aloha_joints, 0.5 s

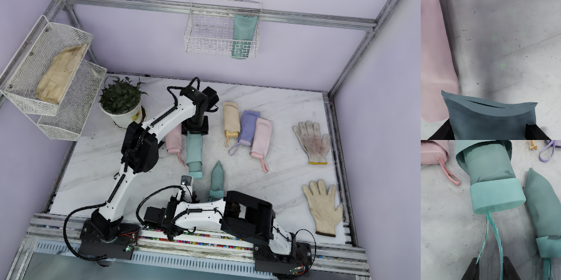R joints 84 119 75 -49 50 88, 161 40 48, 75 -11 -65, -8 -99 8, 20. L joints -33 140 131 -80 -6 -42, 408 58 74, 5 8 -99, 16 -99 -7, 54. Camera -124 -39 991, 48 3 -87, 10 -99 3
[-0.573, 2.442, 2.281, -1.400, -0.103, -0.735, 0.57, 1.470, 2.083, 1.313, -0.848, 0.877, 1.530, 0.21]

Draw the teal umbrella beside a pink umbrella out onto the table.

[-0.533, 2.406, 2.390, -1.313, -0.203, -0.704, 0.45, 1.557, 2.071, 1.312, -0.983, 0.636, 1.592, 0.15]
